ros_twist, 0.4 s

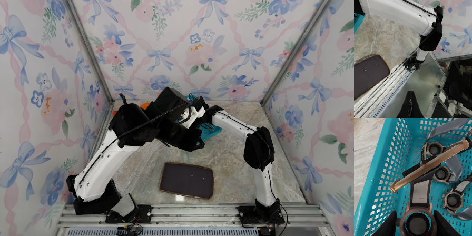R 447 23 119, 37 39 -84, 66 -75 -6, 50. L 129 20 433, 8 -76 -65, -57 -57 59, 0. Camera -125 106 871, 63 -2 -77, 0 -100 2

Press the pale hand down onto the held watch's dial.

right_twist: {linear: {x: 0.013, y: 0.006, z: -0.103}, angular: {x: -0.04, y: 0.00, z: 0.01}}
right_gripper: {position: 0.045}
left_twist: {linear: {x: -0.002, y: 0.005, z: 0.002}, angular: {x: 0.00, y: 0.00, z: 0.00}}
left_gripper: {position: 0.000}
